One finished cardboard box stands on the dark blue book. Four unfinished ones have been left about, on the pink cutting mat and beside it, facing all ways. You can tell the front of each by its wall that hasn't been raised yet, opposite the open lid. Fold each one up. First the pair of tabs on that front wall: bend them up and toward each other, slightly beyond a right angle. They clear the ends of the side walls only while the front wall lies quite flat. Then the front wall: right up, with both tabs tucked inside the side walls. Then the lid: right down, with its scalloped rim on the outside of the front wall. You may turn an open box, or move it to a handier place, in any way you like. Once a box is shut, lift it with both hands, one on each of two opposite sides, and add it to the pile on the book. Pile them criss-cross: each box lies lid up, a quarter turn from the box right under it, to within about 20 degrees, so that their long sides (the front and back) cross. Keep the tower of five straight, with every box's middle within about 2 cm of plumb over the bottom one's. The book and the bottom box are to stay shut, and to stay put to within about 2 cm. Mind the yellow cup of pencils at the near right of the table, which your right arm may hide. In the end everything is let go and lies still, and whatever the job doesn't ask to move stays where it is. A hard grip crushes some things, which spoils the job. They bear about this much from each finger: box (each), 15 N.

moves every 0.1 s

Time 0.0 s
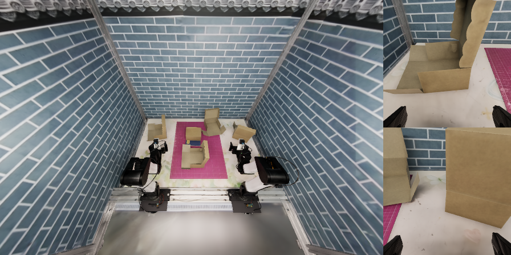C549 R597695379512522597599496489095 L436695378489518598599501511094

R487506505494496497460 L507504496496508501500
R474513510487492494460 L514509492492515501500
R462508516485488492470 L518506490492519501500
R460500519486488490490 L521503490492521502500
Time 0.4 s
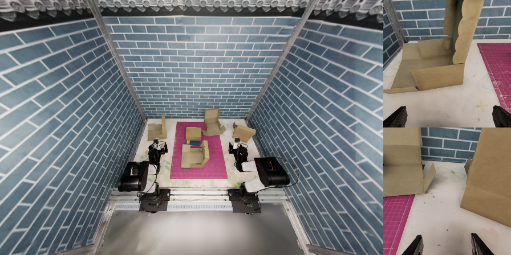C549 R588697382503532595600492500049 L438695376499522598600501501094

R465499516487490490495 L521504490493521502500
R467497514486490489500 L522502490493520502500
R468494513486490488500 L523499491494520502500
R469488513488490489500 L523496492496519502500
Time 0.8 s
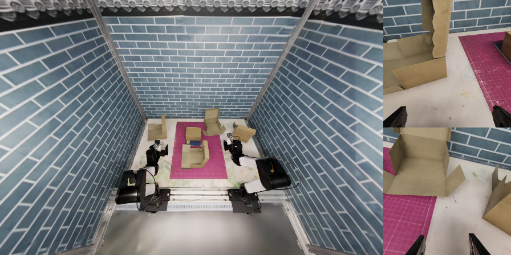C549 R575695387494543590598484514047 L443695372515528595599501484094

R469482512488489488500 L524493491497519502500
R469481510487489487500 L525492491497519502500
R472481507487490488500 L524491491497518502500
R471480504487489488500 L526490489497518502500
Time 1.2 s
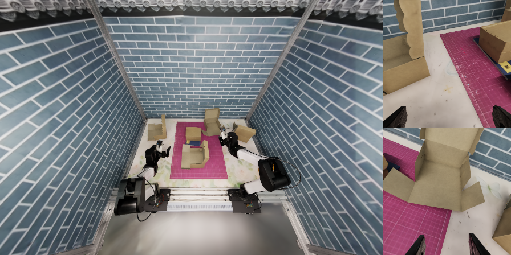C549 R564688392487552585593476528047 L449694369530531590595502468094

R471483501485488487500 L529492486497520501500
R474487499486489488500 L528493485497519501500
R473488496485487488500 L528492484498519501500
R472490493484486488500 L529491482498519501500
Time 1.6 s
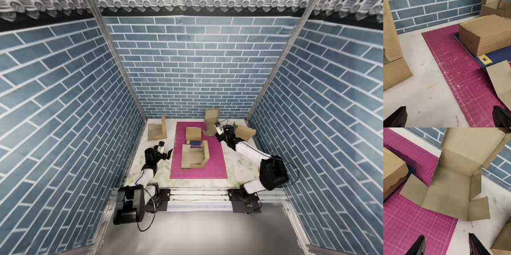C549 R555680394484561578586471541047 L455693364543535584589501454094

R472489492485486489500 L529490483499519501500
R468486490487485490500 L529489480499519501500
R467487486486484490500 L530489478499520501500
R470490486487485491500 L527489479499518501500
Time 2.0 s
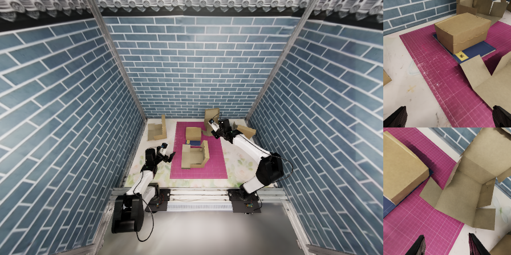C549 R545672393479570568577469556047 L463692358555537575580500441094

R468491484487484491500 L528488476499519501500
R466493481487484490500 L529489473499520501500
R471496483488486492500 L525490476499518500500
R468499481488485492500 L526489474499519500500
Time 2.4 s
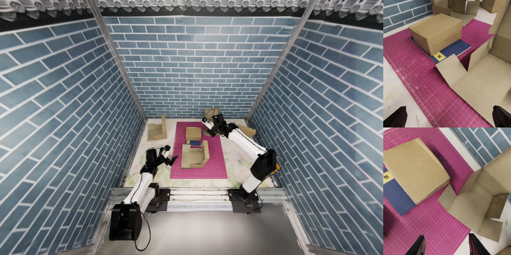C549 R534668389474577559565469569047 L470691351566539565570500429094

R468502478487484491500 L527489471499520500500
R472503481489486492500 L524488474500518499500
R469507477489484492500 L524487471500519499500
R469511475488483491500 L525488468500519499500
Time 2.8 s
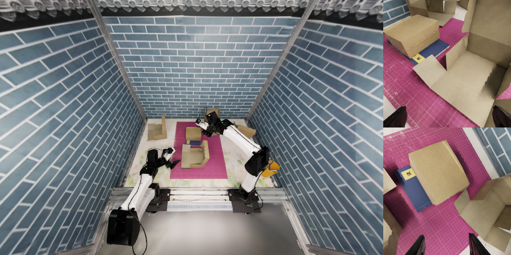C549 R524667385472583548552472580047 L476690343575540553558499418094

R473509480490486493500 L523487471500518499500
R471514477489485493500 L522486469500518499500
R472518474488484492500 L522485468499519499500
R475516478490486493500 L520487471499517498500
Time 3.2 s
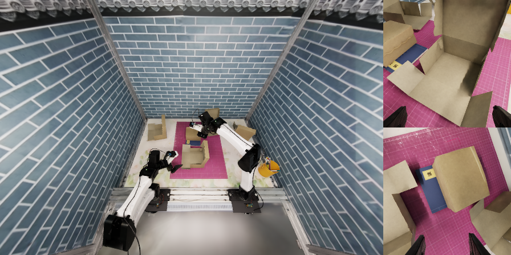C549 R515670379471589536538476589047 L482687334582541539544498410094

R474522475489485492500 L520486467499518498500
R476526472488484491500 L519486464499518498500
R480523476489486492500 L518485468500517498500
R483528475488485492500 L517483466499518498500
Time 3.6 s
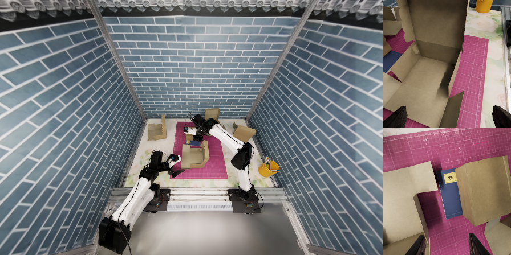C549 R507677373474593524524482595047 L487686325587541525529497404094

R486533474487484491500 L517483465499518498500
R489528478489487492500 L515483468499516498500
R493530479488488492500 L512484475500513498500
R498527480489489492500 L508487483500509498500
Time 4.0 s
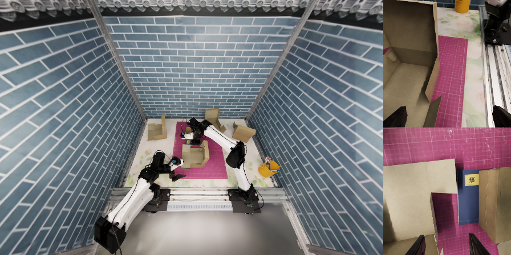C549 R504686368479597513511490599047 L491684317590542513516495401094

R500525483489490493500 L507487487501508498500
R501523484490491494500 L506487489502507498500
R500517486492493496500 L505487492502506498500
R502514489493495496500 L504487494502504498500
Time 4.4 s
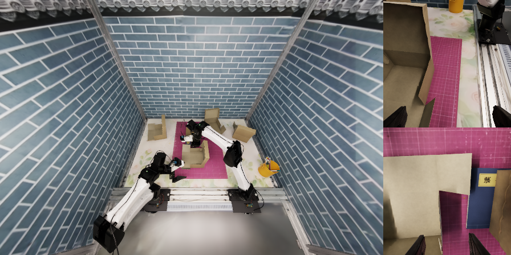C549 R505691366483598506505495600047 L492683315590542509512495401094

R503512491494496497500 L503488495502504498500
R505514493494497496500 L502489496501503498500
R505515494494498496500 L502489497502503498500
R507516494494498496500 L502489497502503497500
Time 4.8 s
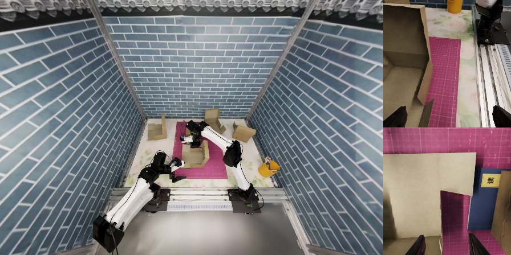C549 R505693366484599504503496600047 L493682314590542508511496401094

R507517494494499496500 L502491497501502497500
R507516494494499496500 L501494497
R506514495494499496500 L501496498
R505512495495499497500 L501498499
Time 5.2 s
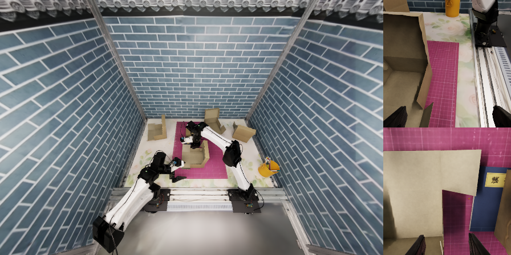C549 R505694365485599503502498600047 L493681313591540507509496400094

R505510495495499497500
R505508495495499498500
R505507495495499498500
R504507496496499498500
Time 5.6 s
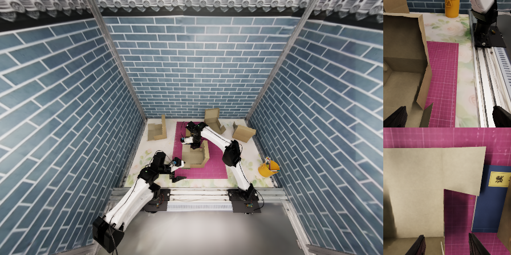C549 R506696365486599500501500600047 L493680313591540507509496400094

R503505496497500498500
R501501497
R500498498
R499498500
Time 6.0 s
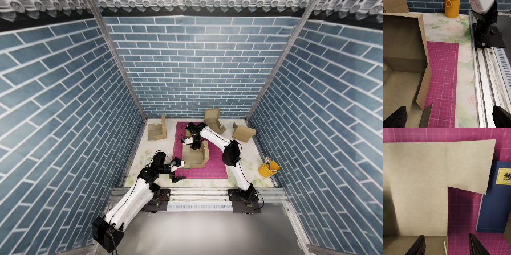C549 R507697364488599498501502600047 L493680313592540507509496401094

R498498501
R498498501
R498498501
hold
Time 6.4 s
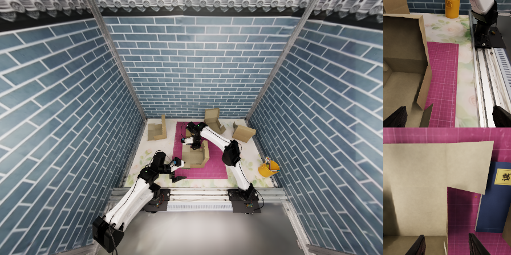C549 R507697364488599498501502600047 L493680313592539507509496401094

hold
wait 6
R496507504501500502500
R491514507503500505500 L499502500
R492523506502500504500 L499502499
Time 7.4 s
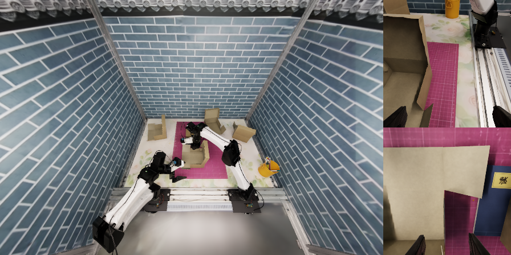C549 R506699365486599499501501600047 L493680313592539507509496400094

R495529502 L499502499
R498522500501500502500 L499502500
R500518498500500501500 L500502500
R499509499
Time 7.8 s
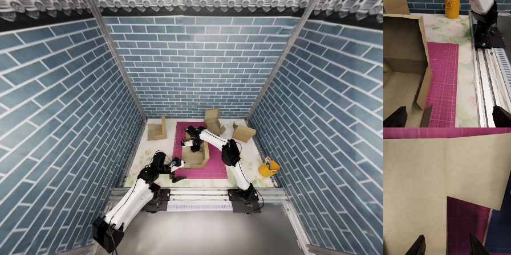C549 R506708364488599497501503600047 L493680313592539507509496400094

R498501501
R499499500501500502460
R500500499500500501460
R500500498500500501479
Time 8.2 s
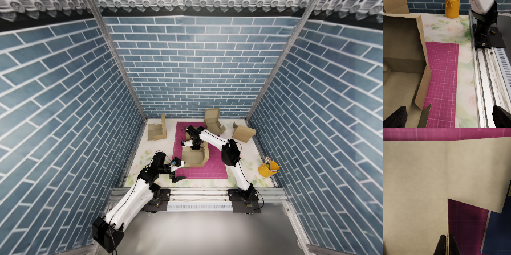C549 R505708365487599498501502600003 L493680313592539507509496400094

hold
R501499498
R501499498
R501499498
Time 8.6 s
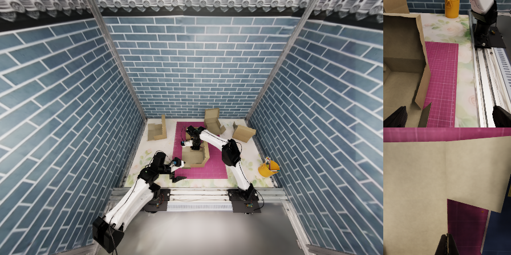C549 R505708365486599499501501600002 L493680313592539507509496400094

R504496495499500499500
R507493492498500498500
R509481488497499499500
R510468486497499500500
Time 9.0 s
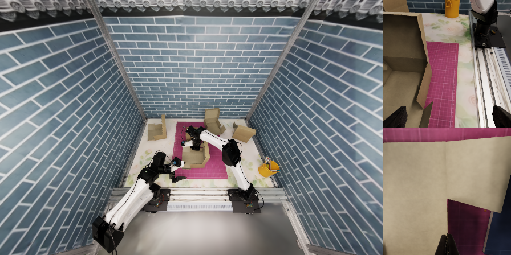C549 R506708363487599497501503600002 L493680313592540507509496400094

R512462487499497509500
R511458490502495518500
R519458490503493523500 L502490505499498502500
R522460493505492525500 L505480510498495504500
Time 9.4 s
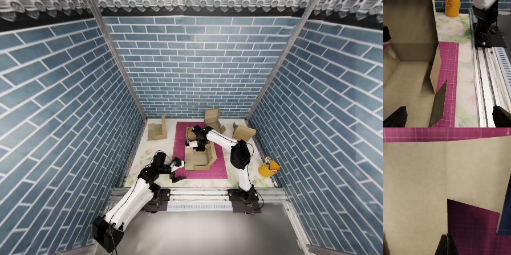C549 R514699357476597492499508600002 L493681314591541507510495401094

R516468497505492521500 L506476511498495504500
R515478499507492520500 L515481513503496500500
R513486501507493518500 L521494511505497498500
R516491499507493516500 L525501511506498496500
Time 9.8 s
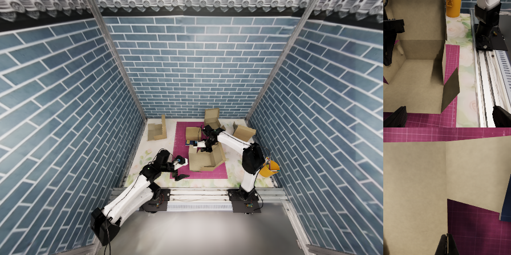C549 R523696354461592492495506600002 L499678315590543506509495401094

R509488505507495513500 L519501513506497496500
R504488505507496510500 L510500511505497496500
R501491504505497507500 L505498506504498495500
R504494501503498505500 L503501501503499496500
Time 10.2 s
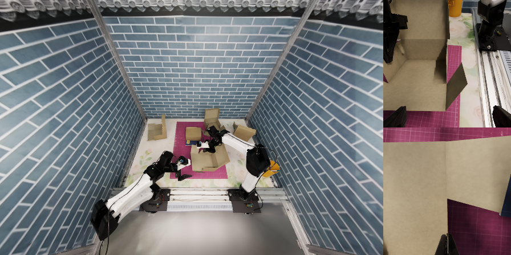C549 R527696353455589493493504600002 L502682316590542507510496401094

R505495501502498504500 L502502500502500497500
R505494502502499504500 L502500499502500497500
R504493501503499504500 L501498499502500497500
R503493501503499503500 L501500498501501497500
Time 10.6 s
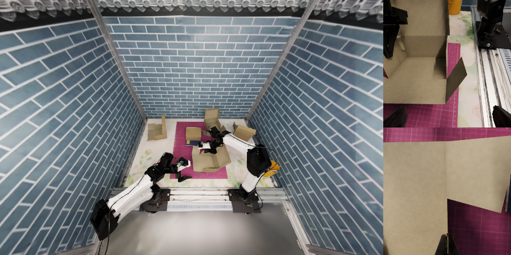C549 R529698352454588492493505600002 L502684315590542507510495401094

R504493501502499503500 L501500497
R502492503503499503500 L502499498
R501491503503499503500 L502495499502501497500
R499490503503499503500 L502493501502501497500
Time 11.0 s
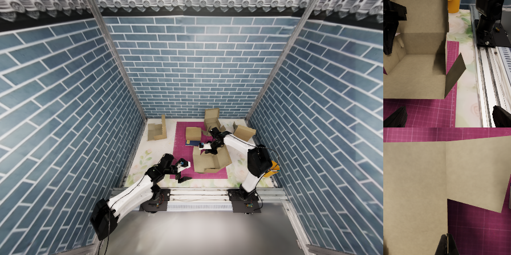C549 R531699352454588491493506600002 L502686314590543506509494401094

R498489503503499503500 L502492501502500497500
R498489503503499503500 L502492501502500497500
R498489504503499503500 L502492501502500497500
R498490503503499502500 L501494501
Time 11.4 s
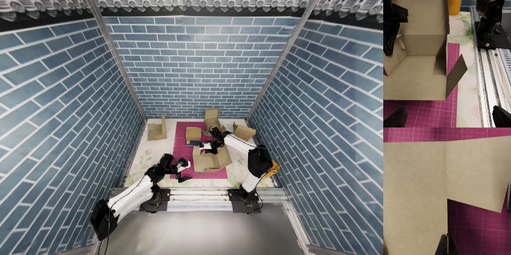C549 R530698352453588492493505600002 L502685314591541507510495401094

R498493503 L501496500
R498495503 L500497500
R499497503 L500498500
R499497503
